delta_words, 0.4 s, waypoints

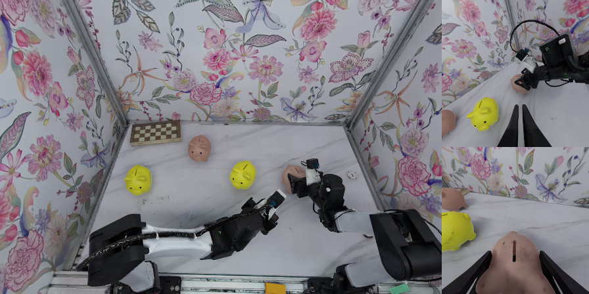R 290 786 509, -26 35 90, 96 1 28, 74. L 153 679 349, 65 20 73, 69 25 -68, 8. Camera 884, -1 77 64, 100 1 0

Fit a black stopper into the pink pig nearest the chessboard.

R down 2 near 1 tipright 1 open 20 L right 0 tipaway 0 close 1
